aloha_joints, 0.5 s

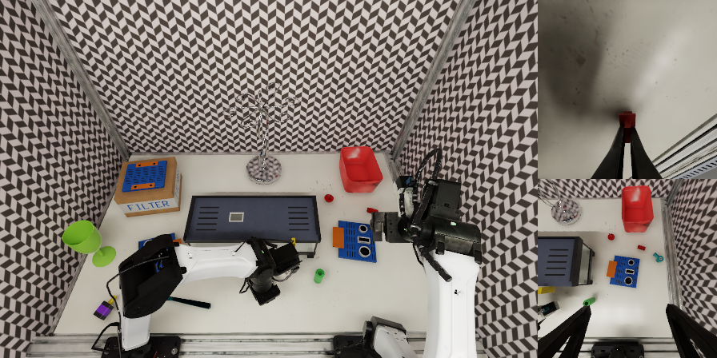R joints -16 57 71 -69 -10 -14, 239 -344 268, 58 0 -81, 1 -100 0, 96. L joints -65 113 74 -51 -1 -4, 149 -15 26, 0 -1 -100, -87 -49 0, 5. Camera -119 -37 889, 63 0 -78, 0 -100 -1
[-1.138, 1.964, 1.297, -0.893, -0.010, -0.070, 0.05, -0.282, 0.999, 1.234, -1.196, -0.172, -0.239, 1.00]

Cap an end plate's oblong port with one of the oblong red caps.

[-1.101, 1.840, 1.286, -1.016, -0.012, -0.004, 0.00, -0.282, 0.999, 1.234, -1.196, -0.172, -0.239, 1.00]
